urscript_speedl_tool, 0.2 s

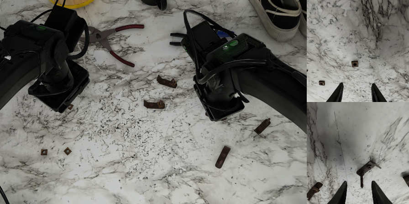R 118 815 292, -2 100 2, 41 3 -91, 37. L -196 802 305, 0 100 -2, 59 2 81, 43. Camera 858, -1 94 35, 100 1 0

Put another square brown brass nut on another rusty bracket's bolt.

speedl(in_tool([0.001, -0.001, -0.005, 0.00, 0.00, 0.00]), a=5) # right
rq_move(147) # right
speedl(in_tool([0.016, -0.003, 0.102, -0.07, 0.03, -0.05]), a=5) # left
rq_move(132) # left
